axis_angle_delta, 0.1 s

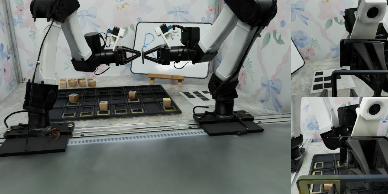R 202 -61 211, 12 99 -4, 99 -12 0, 11. L 258 -36 208, -12 -99 8, -99 12 -1, 27. Camera -756 90 373, 93 -15 -32, -16 -99 0

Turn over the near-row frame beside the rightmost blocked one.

right position: 0.0 0.0 0.2; rotation: 0.14 -0.96 -0.24 0.7; gripper: 0.0
left position: 0.2 0.0 0.1; rotation: -0.36 0.08 0.93 0.9; gripper: 2.7
